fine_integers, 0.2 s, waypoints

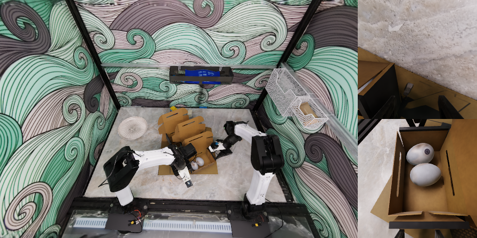R 290 -167 59, -25 52 -82, 90 43 -1, 40. L 192 25 45, 9 -18 -98, -43 88 -20, 53. Camera -139 30 882, 65 4 -76, 5 -100 -1
29032,-16729,5887,-13808,-21880,-4279,3953,19193,2496,4547,-6866,29981,-2973,5321

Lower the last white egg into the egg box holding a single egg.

28946,-16644,5964,-13762,-21852,-4271,4004,19934,1397,4849,-6891,29897,-3506,5215
